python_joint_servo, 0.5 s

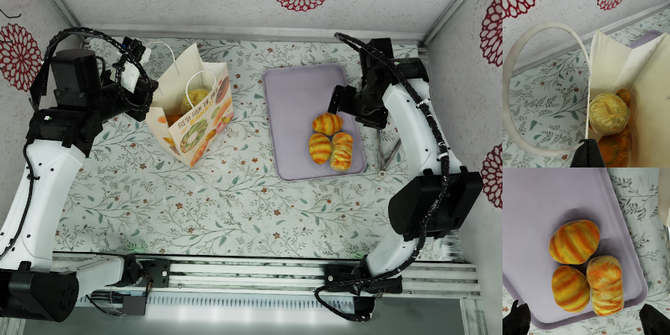R joints 5 114 104 -74 -2 24, 406 -256 148, 15 4 -99, -29 -95 -9, 92. L joints -3 82 76 -35 21 18, 401 221 274, 69 -41 -60, -52 -85 -2, 2. Camera 35 1 874, 29 0 -96, 2 -100 1
right.servo_j([0.090, 1.983, 1.812, -1.293, -0.038, 0.414])
right.gripper.move(0.092)
left.servo_j([-0.053, 1.433, 1.328, -0.606, 0.373, 0.314])
left.gripper.move(0.002)

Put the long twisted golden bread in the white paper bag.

right.servo_j([0.069, 2.043, 1.790, -1.373, -0.013, 0.420])
left.gripper.move(0.000)
